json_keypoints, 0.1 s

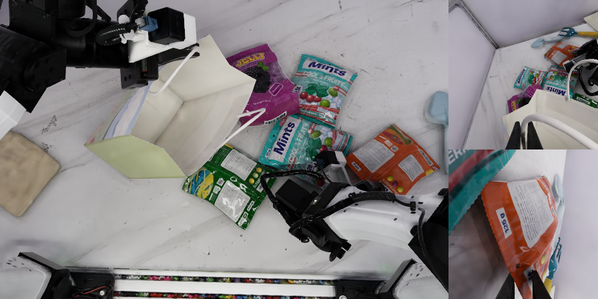R 200 -287 32, 54 -67 -50, 19 -48 86, 18. L 313 54 323, 26 -85 -46, -92 -8 -39, 4. Camera -2 -4 788, 35 1 -94, 3 -100 0
{"right": {"points": [134.7, -205.7, 91.8, 196.2, -277.4, 15.5, 203.4, -295.7, 47.9]}, "left": {"points": [281.5, 156.3, 377.4, 301.6, 53.2, 318.0, 323.9, 55.1, 327.3]}}

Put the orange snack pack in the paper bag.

{"right": {"points": [136.6, -206.0, 92.0, 198.7, -278.6, 17.6, 204.8, -294.5, 45.4]}, "left": {"points": [278.7, 155.8, 382.5, 301.5, 51.9, 325.8, 320.8, 53.3, 335.0]}}
